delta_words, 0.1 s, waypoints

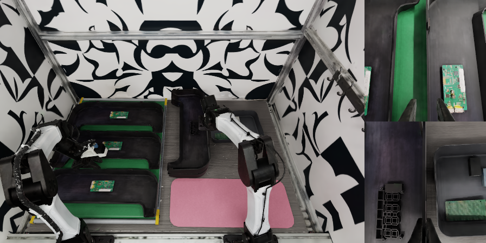R 127 808 600, -1 87 49, 100 1 0, 4. L -347 804 391, 55 83 -6, -1 -7 -100, 24. Camera 911, 1 79 61, 100 -1 0

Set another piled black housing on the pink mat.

R left 4 up 26 away 10 tipaway 4 tipleft 2 close 4 L right 1 up 3 near 2 tipnear 1 close 1
